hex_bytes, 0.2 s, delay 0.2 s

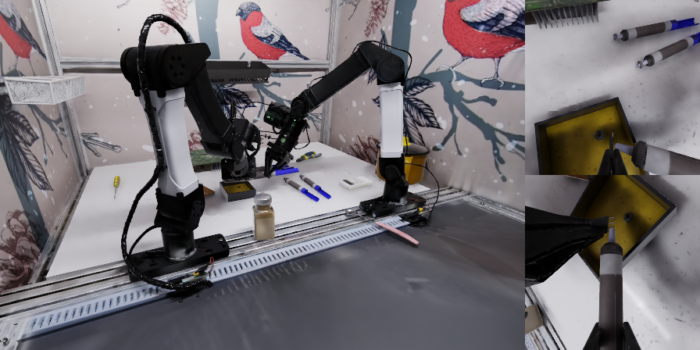R 20 316 820, -49 83 -28, 35 48 81, 18. L -68 331 822, 2 64 77, 100 -8 4, 3. Camera 390, 0 37 93, 100 0 0

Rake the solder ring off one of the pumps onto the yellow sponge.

7F97F88048047F9809FFF80D7C680C8138067F9FFF
